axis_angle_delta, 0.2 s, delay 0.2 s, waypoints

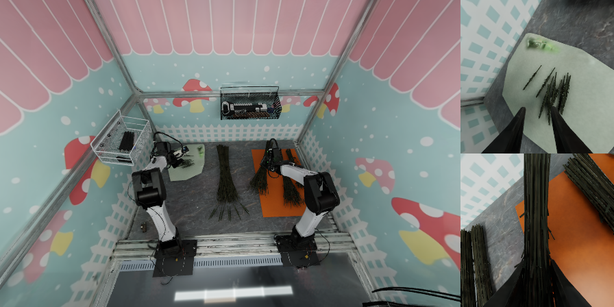R 455 -217 90, 66 6 -75, -36 -85 -39, 37. L 510 349 92, 62 -25 -74, -71 -57 -41, 39. Camera -126 55 884, 65 -4 -76, -5 -100 2

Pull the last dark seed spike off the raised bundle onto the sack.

right position: -3.6 -2.2 -1.8; rotation: -0.21 0.03 0.98 21.7; gripper: 0.0
left rotation: -0.03 0.70 0.71 0.5
